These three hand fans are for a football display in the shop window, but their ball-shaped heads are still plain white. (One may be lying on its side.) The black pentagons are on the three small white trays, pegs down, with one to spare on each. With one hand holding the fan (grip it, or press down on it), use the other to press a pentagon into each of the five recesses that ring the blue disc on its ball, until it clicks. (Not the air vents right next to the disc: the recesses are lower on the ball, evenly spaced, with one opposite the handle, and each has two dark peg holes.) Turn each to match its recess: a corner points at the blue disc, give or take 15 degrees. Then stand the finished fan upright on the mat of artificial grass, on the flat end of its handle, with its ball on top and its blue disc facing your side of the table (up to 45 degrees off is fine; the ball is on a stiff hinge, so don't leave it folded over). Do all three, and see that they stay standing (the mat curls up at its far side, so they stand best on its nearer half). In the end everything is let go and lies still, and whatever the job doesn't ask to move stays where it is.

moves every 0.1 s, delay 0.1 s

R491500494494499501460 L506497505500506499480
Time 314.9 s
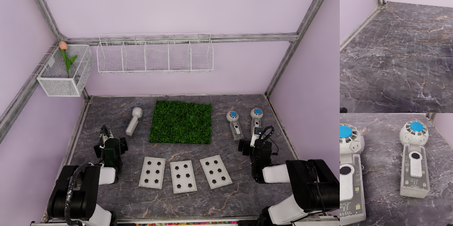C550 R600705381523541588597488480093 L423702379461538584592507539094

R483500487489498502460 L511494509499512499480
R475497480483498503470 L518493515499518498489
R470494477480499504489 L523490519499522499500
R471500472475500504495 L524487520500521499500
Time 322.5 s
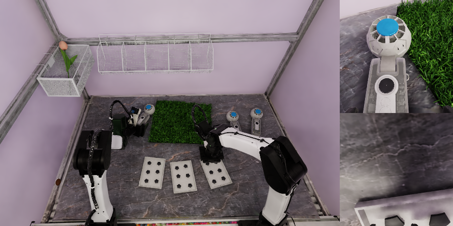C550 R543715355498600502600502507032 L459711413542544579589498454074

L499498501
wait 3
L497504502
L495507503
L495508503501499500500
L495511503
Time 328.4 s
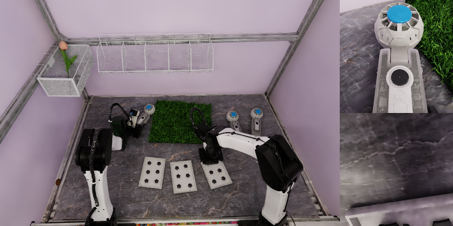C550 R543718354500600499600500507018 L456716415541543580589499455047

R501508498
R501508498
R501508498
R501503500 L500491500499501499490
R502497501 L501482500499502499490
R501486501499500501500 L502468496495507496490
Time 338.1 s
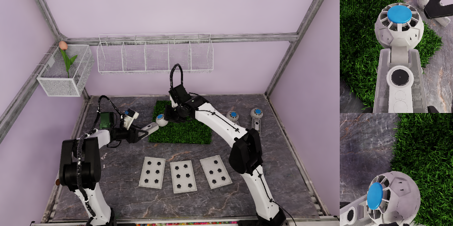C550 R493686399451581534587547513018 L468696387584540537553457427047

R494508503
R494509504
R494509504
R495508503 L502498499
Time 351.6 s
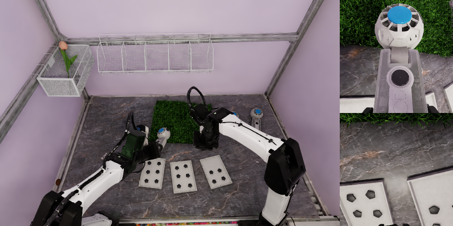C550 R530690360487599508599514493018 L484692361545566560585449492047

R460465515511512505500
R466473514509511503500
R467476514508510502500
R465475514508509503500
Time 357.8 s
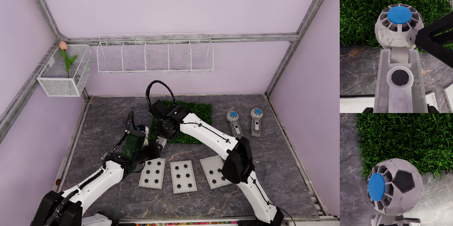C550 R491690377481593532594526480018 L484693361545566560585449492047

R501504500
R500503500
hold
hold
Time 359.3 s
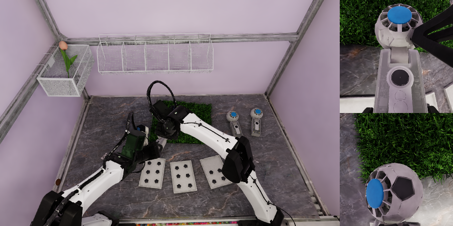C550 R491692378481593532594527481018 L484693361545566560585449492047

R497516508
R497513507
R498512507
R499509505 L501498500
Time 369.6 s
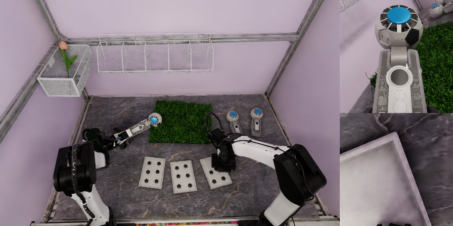C550 R556718346500600499599500489020 L457687384580507560546557432047

R503507498498502499492
R503507498498503499493
R503507497498503499494
R503507498498502499504
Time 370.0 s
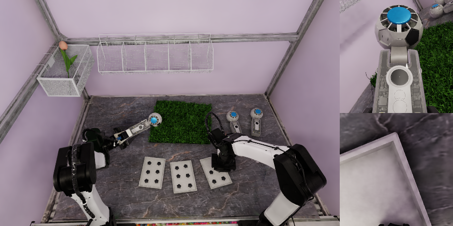C550 R556718346500600499599500489018 L457687384580507560546557432047

R503507497
R503507497
R503507497
R502507497
R502507497
R503507497
R503507498
R503507497
R502507497
R502507497
R503507497
R503507497
R503507497
R503507497
R501502498
R499497499
R499486500499500501500
R500475502500500502500
R492456509504494507500
R484440516508488511500
R474431524512484515500
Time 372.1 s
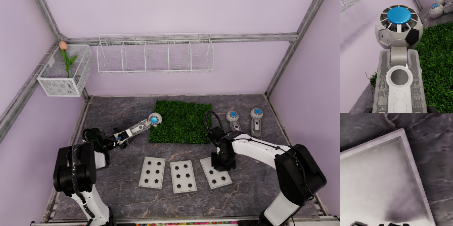C550 R554714346498600498600502492018 L457687384580507560546557432047

R469431526512481516500
R466438526511480516500
R463442526510479516500
R460447527510479516500
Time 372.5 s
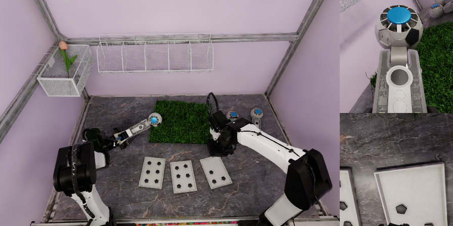C550 R545695356481598509598518510018 L457687384580507560546557432047

R458452529509479515500
R457455529509479515500
R455455529510479516500
R458459526509481515500
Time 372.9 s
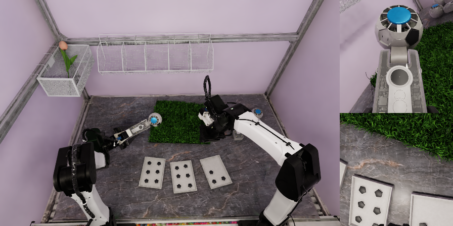C550 R530681369463592514589531533018 L457687384580507560546557432047

R461462522509482514500
R464466519508484513500
R464469517508484513500
R462469517508484513500
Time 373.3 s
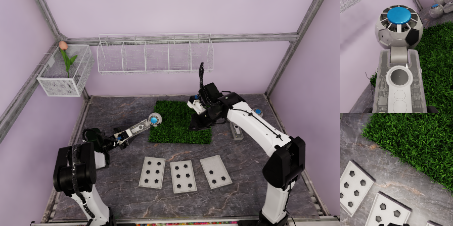C550 R519673378450585514579538548018 L457687384580507560546557432047

R462470517508484513500
R460473517508484513500
R460476516508485513500
R462479513507485512500
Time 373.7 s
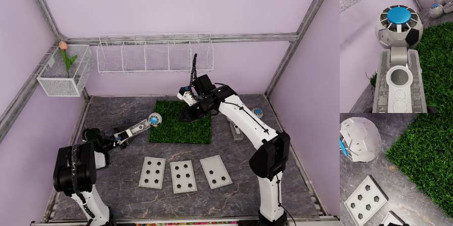C550 R507668386439578513567542561018 L457687384580507560546557432047

R471482507505488510500
R476488502504490508500
R480493498503492507500
R480495499504493507500
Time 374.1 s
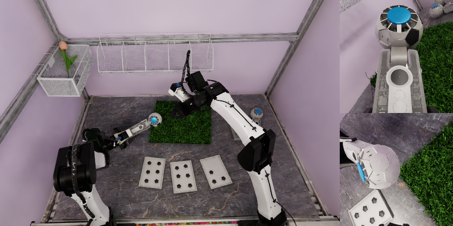C550 R500668389434574510559544568018 L457688384580507560546557432047

R480494501505494507500
R482493504505495507500
R484495504505496506500
R485496504504496506500
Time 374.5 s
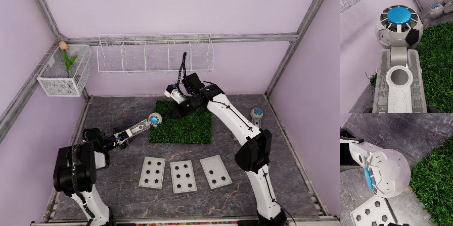C550 R495670389431572507555545571018 L457688384580507560546557432047

R486493504505496506500
R486493504504496506500
R487494503504496505500
R489492503504497505500
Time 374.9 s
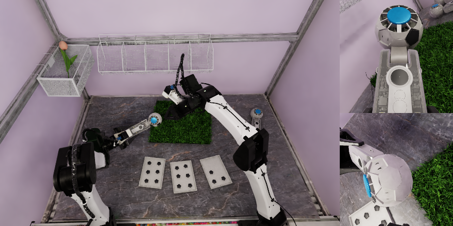C550 R493672389430571507553545572018 L457688384580507560546557432047

R491487502505497505500
R492483502505498506500
R493483502505498505500
R494484502504498505500
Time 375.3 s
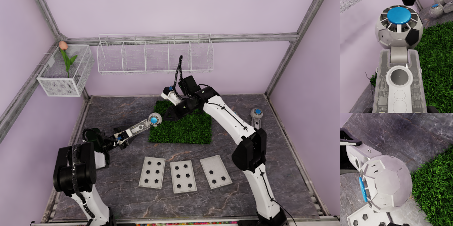C550 R492673389430571506552545572018 L457688384580507560546557432047

R495484501504498504500
R495485501504498504500
R496488501503499503500
R497493500
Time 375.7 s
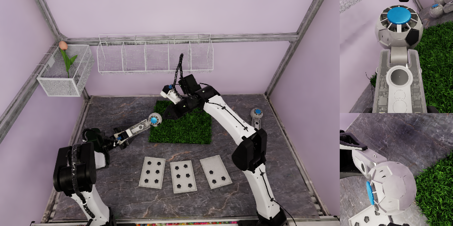C550 R491671390428569507550545574018 L457688384580507560546557432047

R499496500
R500497500
hold
hold
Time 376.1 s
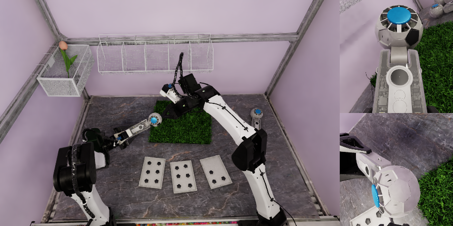C550 R490669390427568507549545575018 L457688384580507560546557432047

hold
R498501500
R495502500
R495503501
R494506501
R494512502
R495514503
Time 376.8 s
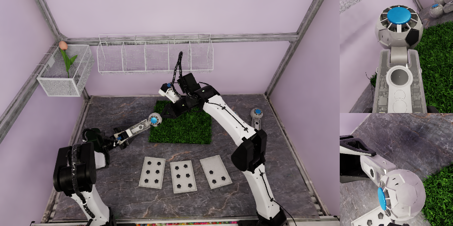C550 R489668389426567508548544576018 L457688384580507560546557432047

R496512503
R498510503
R499509503
R500509504
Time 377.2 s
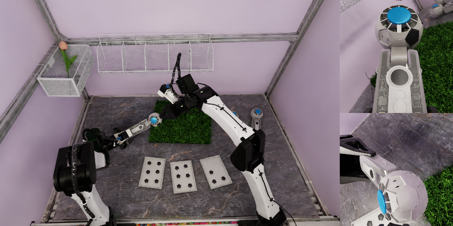C550 R488669389426567507548545576018 L457688384580507560546557432047

R500509504
R500508503
R500506502
R501502502
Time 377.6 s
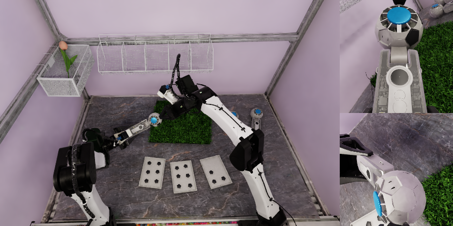C550 R488671390427568507549545575018 L457688384580507560546557432047

hold
hold
hold
R499500500
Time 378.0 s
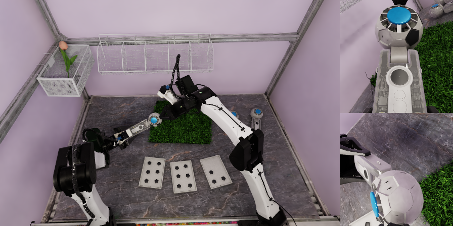C550 R488672390427568507549545574018 L457688384580507560546557432047

R499501501
R498502501
R497502501
R496503500
R495503500
R494505500
R493508500
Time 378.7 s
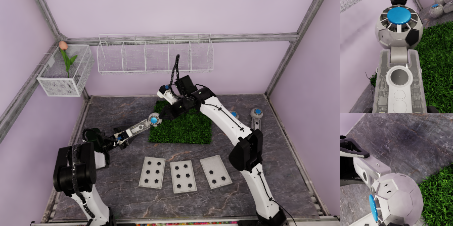C550 R487672391427568508549544575018 L457688384580507560546557432047

R491509500
R490510500
R491510499 L502499499
R493509497 L502499499
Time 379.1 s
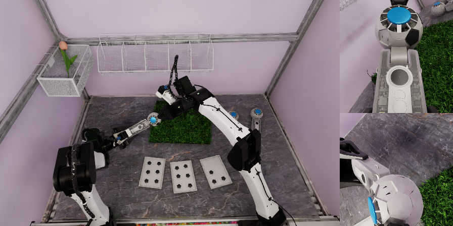C550 R485673392427567509550544575018 L456688384579508561547557432047

R495508496 L503498498
R496508495 L503498498
R496508495 L503498499
R501504497 L502498499
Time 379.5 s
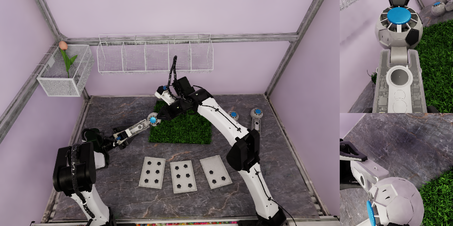C550 R485674392427567509550544575018 L456688384579508561547557432047

R506500498 L502498499
R506499497 L502499499
R507497495 L502498499
R507498496 L502498499
R506498496 L502498499
R506498495 L501498499
R506498495 L501498499
R506498496
R506498496
R506498496
R505498496
R504498496
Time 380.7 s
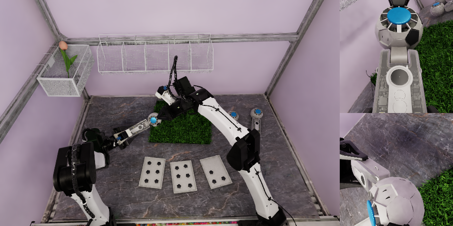C550 R485674391427567508549545575018 L457688384579508560546556432047

R504498497
R503498498 L499499501
R502498500 L498499502
L498499502
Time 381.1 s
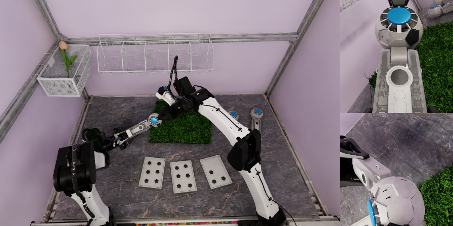C550 R486674390427568507549545575018 L457688383580508559545556431047

L498499502
L498499502
L498499502
L498499502
L498499502
L498499502
L498499502
L498500502
